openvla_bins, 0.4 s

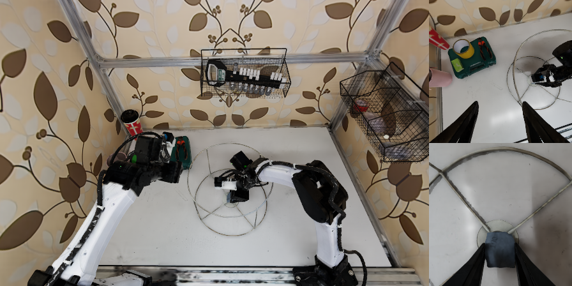R 78 229 930, -37 61 70, 8 -74 67, 44. L -148 84 735, 21 4 98, 96 18 -21, 65. Camera 879, -4 -66 -75

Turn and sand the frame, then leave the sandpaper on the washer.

128 129 128 128 128 128 0 128 128 128 128 128 128 181
